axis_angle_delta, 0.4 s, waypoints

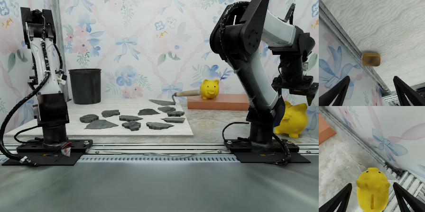R 145 -485 122, 40 -43 -81, -73 -69 0, 91. L 362 516 97, 1 0 -100, -53 -85 0, 92. Camera -598 2 275, 97 -1 -23, -1 -100 0

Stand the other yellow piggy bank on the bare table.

right position: 11.3 7.0 5.1; rotation: 0.01 -0.05 1.00 17.0; gripper: 9.2
